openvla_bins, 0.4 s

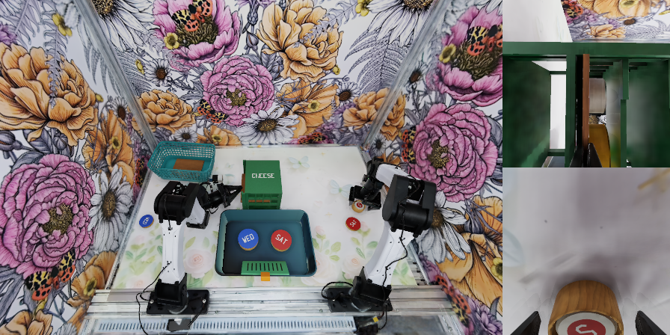R 476 167 973, 2 65 76, 93 27 -25, 75. L -52 92 969, 89 -36 28, -1 -64 -77, 4. Camera 886, -2 -64 -77

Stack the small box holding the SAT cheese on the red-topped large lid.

129 128 128 128 129 128 204 122 128 127 128 128 128 0
